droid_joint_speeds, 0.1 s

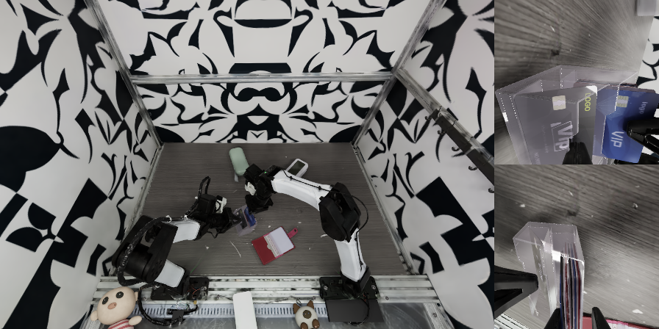R joints 45 121 98 -60 -15 26, 275 37 77, -10 27 -96, 33 -90 -29, 22. L joints -19 86 24 17 38 -55, 249 98 48, 26 -77 -58, 19 -55 81, 0. Camera -122 64 896, 62 0 -78, 0 -100 0

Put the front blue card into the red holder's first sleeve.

[-0.05, -0.05, -0.03, -0.04, 0.08, 0.00, 0.77, 0.01, 0.06, -0.05, 0.11, 0.00, 0.00, 1.00]
